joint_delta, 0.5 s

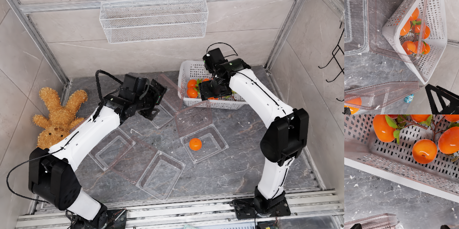R joints 22 107 102 -63 7 11, 418 -166 203, 40 2 -92, 14 -99 3, 71. L joints -30 91 77 -27 13 -79, 378 41 241, 52 -56 -65, 45 -47 76, 92. Camera -126 24 889, 55 -2 -83, -7 -100 -2

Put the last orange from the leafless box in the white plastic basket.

R566329318612465449501 L500500500500500500499
